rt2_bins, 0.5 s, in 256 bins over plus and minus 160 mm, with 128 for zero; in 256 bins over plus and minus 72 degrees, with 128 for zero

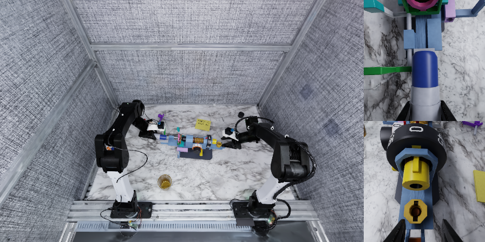R 328 -188 119, 12 79 -60, 99 -9 8, 42. L 354 210 148, -2 -49 -87, -99 11 -4, 33. Camera -132 55 878, 63 0 -78, 0 -100 0

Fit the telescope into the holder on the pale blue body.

0 129 134 124 128 128 128 142 128 128 128 128 128 128 204
